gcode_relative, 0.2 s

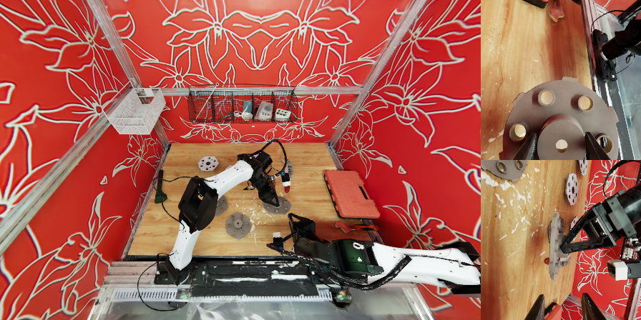R 151 -126 188, 82 28 -50, 48 14 86, 35. L 254 -88 139, -38 -63 -68, -89 5 45, 42. Camera -60 64 791, 64 1 -76, 0 -100 -1

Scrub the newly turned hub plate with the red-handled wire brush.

T1 G91 G1 X0.0 Y0.0 Z0.0 A0.0 B0.0 C0.0 S34.1
T2 G91 G1 X0.0 Y0.0 Z-0.4 A0.1 B0.0 C-0.1 S0.0
